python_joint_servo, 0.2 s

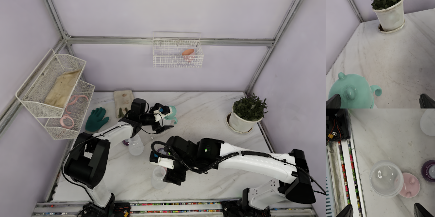R joints 69 85 74 -50 -5 -9, 112 45 178, 8 46 -88, 99 -17 0, 70. L joints -22 96 59 9 43 40, 374 27 187, 33 -88 -35, -92 -22 -31, 90. Camera -143 82 870, 65 -3 -76, -2 -100 2
right.servo_j([1.205, 1.491, 1.293, -0.880, -0.084, -0.158])
right.gripper.move(0.070)
left.servo_j([-0.392, 1.671, 1.023, 0.150, 0.752, 0.694])
left.gripper.move(0.090)

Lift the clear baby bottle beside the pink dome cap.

right.servo_j([1.202, 1.479, 1.296, -0.875, -0.088, -0.160])
left.servo_j([-0.405, 1.631, 0.919, 0.342, 0.854, 0.757])
